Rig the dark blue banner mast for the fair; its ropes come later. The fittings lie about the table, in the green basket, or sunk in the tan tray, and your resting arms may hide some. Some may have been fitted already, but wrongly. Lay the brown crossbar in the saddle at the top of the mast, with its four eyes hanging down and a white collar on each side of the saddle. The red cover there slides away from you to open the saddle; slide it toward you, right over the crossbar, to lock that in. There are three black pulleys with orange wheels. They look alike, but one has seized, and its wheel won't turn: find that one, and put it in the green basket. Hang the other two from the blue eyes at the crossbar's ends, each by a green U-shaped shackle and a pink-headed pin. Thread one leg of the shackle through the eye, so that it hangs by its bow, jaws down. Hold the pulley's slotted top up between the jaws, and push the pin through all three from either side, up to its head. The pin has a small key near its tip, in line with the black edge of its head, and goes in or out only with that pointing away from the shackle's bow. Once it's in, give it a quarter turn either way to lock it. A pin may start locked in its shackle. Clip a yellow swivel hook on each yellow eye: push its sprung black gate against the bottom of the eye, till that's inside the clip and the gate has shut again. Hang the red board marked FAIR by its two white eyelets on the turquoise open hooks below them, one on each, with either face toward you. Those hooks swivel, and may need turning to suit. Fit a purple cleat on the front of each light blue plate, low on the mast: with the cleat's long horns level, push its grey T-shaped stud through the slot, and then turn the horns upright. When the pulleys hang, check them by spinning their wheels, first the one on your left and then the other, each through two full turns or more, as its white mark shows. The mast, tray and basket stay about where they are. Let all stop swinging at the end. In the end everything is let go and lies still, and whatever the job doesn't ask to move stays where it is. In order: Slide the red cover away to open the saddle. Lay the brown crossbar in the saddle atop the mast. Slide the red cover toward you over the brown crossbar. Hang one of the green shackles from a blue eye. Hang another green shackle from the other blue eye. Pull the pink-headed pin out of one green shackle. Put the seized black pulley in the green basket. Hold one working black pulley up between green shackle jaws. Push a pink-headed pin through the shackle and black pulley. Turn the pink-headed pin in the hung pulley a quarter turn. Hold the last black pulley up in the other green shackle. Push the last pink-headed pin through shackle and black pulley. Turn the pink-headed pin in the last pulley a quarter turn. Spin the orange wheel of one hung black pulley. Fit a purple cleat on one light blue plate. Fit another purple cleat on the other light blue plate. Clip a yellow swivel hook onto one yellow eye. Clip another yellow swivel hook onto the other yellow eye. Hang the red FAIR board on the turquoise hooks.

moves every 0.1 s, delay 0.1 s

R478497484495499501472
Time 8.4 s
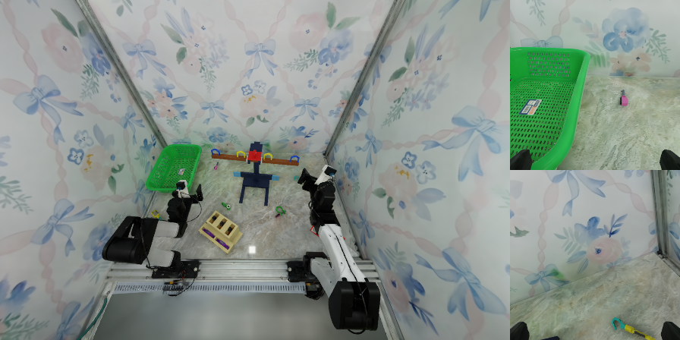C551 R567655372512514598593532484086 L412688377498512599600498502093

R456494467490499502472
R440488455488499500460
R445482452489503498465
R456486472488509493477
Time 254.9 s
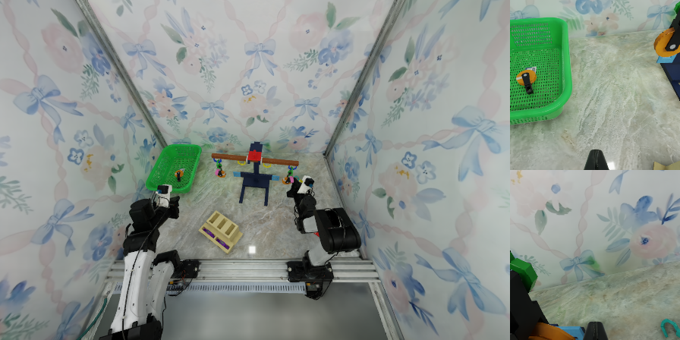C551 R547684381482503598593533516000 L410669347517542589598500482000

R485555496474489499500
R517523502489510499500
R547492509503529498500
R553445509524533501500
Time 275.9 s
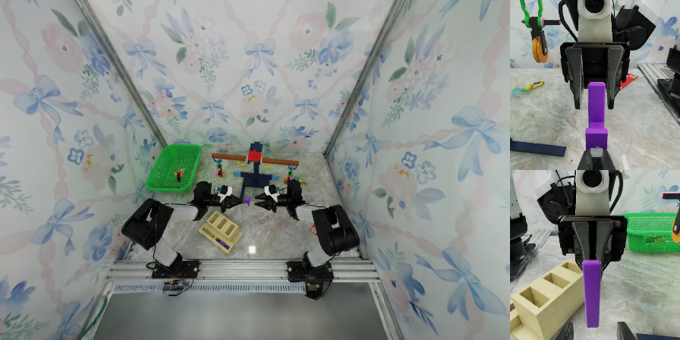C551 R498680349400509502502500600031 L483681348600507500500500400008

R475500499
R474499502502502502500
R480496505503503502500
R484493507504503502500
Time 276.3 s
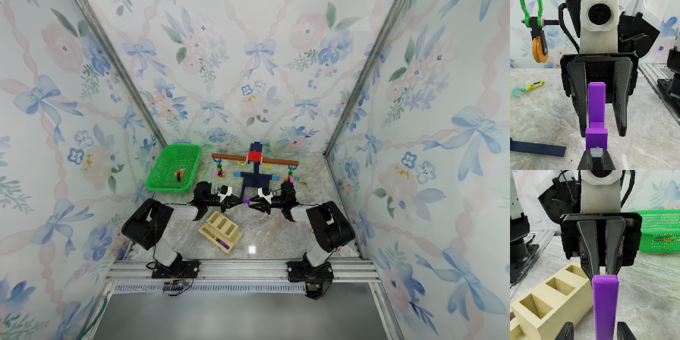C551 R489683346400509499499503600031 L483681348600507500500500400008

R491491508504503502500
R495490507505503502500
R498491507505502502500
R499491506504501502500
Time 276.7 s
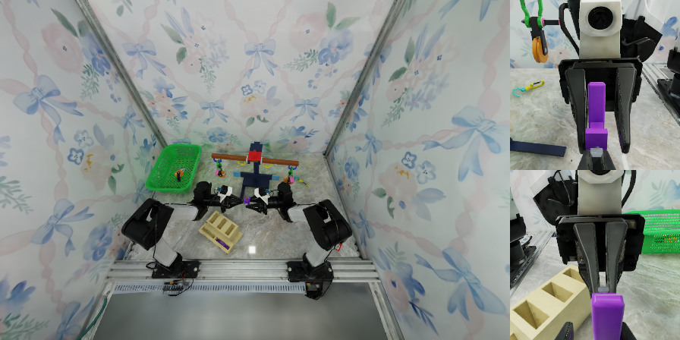C551 R487683347400509501501502600031 L483681348600507500500500400008

R499492504504501502500
R499492504504501502500
R499493504503501502500
R499495503
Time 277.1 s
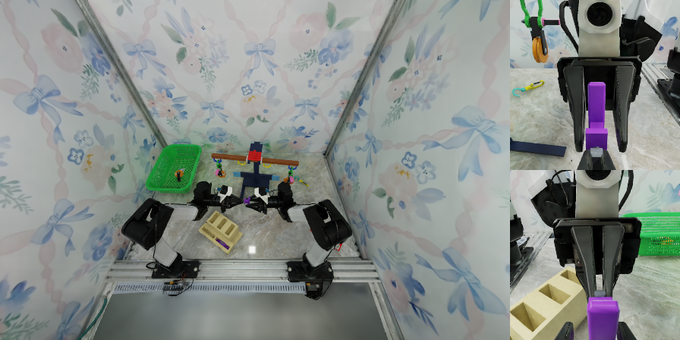C551 R487682348400508502502500600031 L483681348600507500500500400008

R499497502
hold
hold
R500501499500500499475
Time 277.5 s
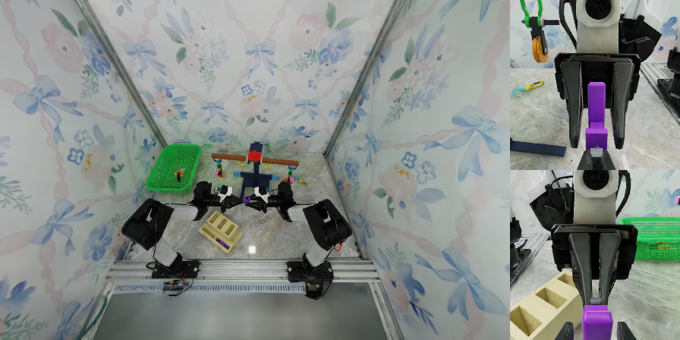C551 R487681348400507502502499600025 L483681348600507500500500400008

R500501499500500499475
R500501499500499499488
R500501499500499499495
R500500499500499499495
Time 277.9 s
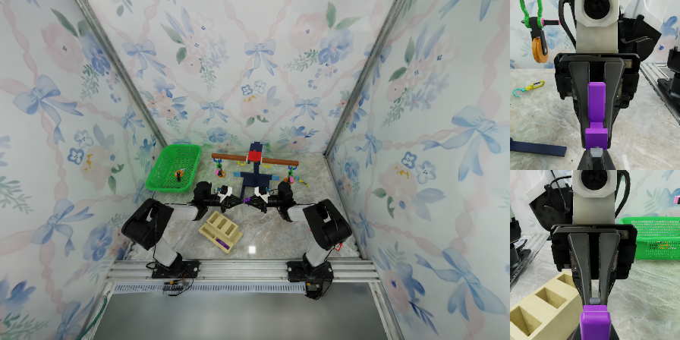C551 R487681348400507502502499600012 L483681348600507500500501400008

R500501499500500500495
hold
hold
hold
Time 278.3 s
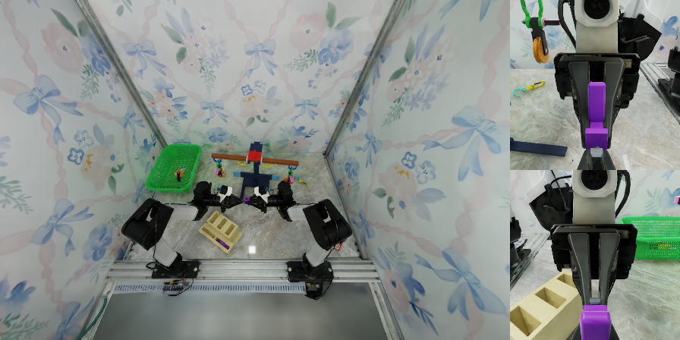C551 R487681348400507502502499600012 L483681348600507500500500400008

hold
hold
hold
hold
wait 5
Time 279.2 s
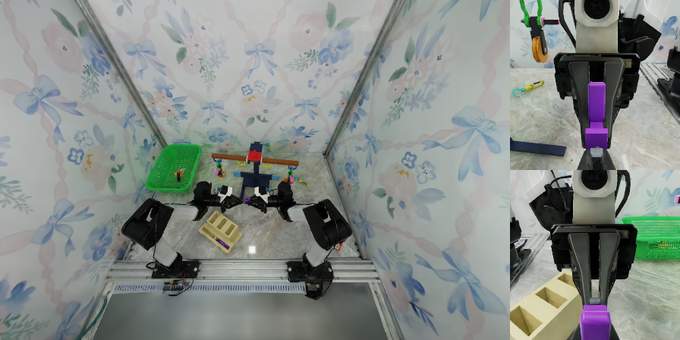C551 R487681348400507502502499600012 L483681348600507500500500400008

L500499500500500500516
L500499500500500500516
L500499501500500500514
R501499502
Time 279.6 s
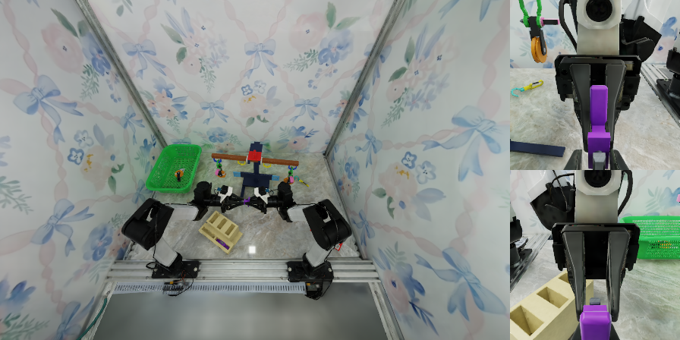C551 R487681348400507502502499600012 L483681348600507499499499400022

R501498502
R501499502
R501499502 L480499501500495501500
R501499502 L462498501499490502500
R496502513489510499490 L442494499497478504500
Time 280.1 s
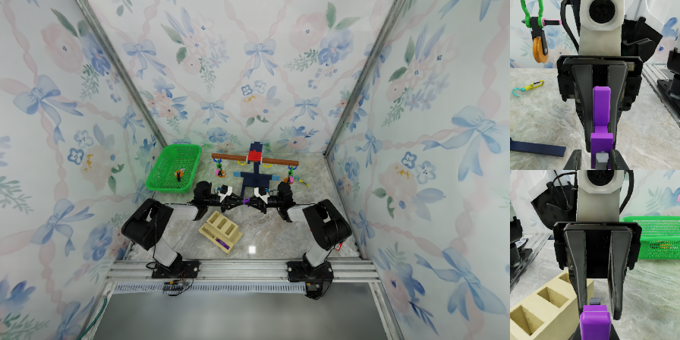C551 R487681348400507502502500600012 L477679350599508507507499400023

R491506524478520499490 L433492495495469506500
R488510535468530500490 L430493494493461508500
R486512539463535503490 L428498498489456510500
R488514544462538507490 L425506501484453510500
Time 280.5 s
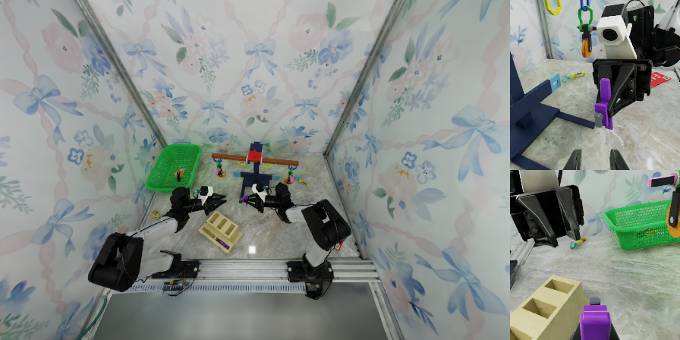C551 R483684354403512520522521595012 L458670348592509539539503408023

R490513547462541510490 L422515502480452510500
R491510549465543514490 L420524501475451510500
R491504551468544518490 L419527500473451509500
R492500552471545523490 L420519499475452509500
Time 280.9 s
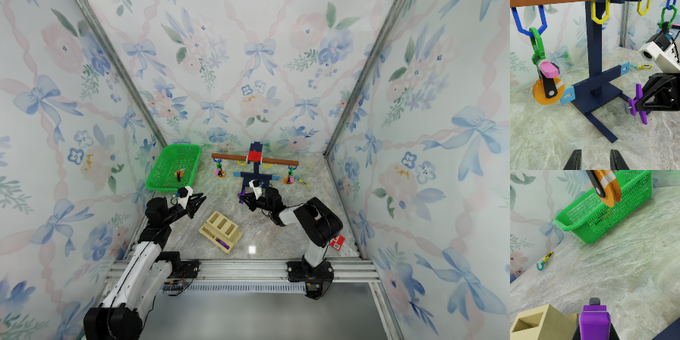C551 R478692365417520552553558562012 L430666348556523580582500443023

R494500552473546526490 L421515497478454508500
R495500551476546530490 L437514495482463507500
R496500549479546532490 L452513493486472505500
R498500548483546535490 L472512494490483503500
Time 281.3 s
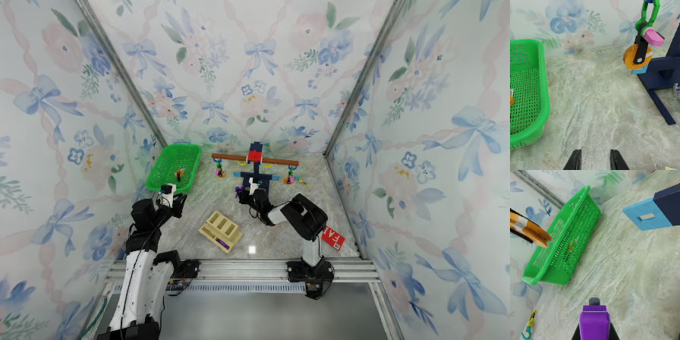C551 R473696376437521574557578526012 L413667348525537590596500474023

R499500546485545537490 L485508495494490502500
R500501544489545539490 L492503497497494501500
R500502541491544540490 L495499498499497501500
R502506535495540537490 L496497499
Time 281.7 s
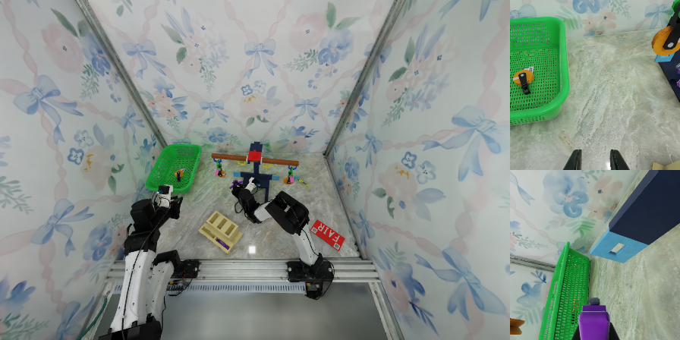C551 R469697390465515593531595497012 L410670347517543589598499481023

R503511530498535533490 L497496499
R509515523503526523490 L498497500
R512516517507518515490 L498498500
R512512510509511509490
